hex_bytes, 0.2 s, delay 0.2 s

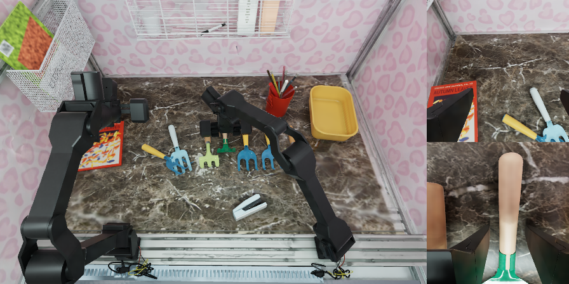R 26 799 514, -1 98 17, 100 0 5, 35. L -277 541 451, 0 65 76, 100 2 -1, 85. Camera 813, -2 86 52, 100 2 0

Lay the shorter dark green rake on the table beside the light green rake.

7FD8246AF7FC8017F896E80080080080080080001B
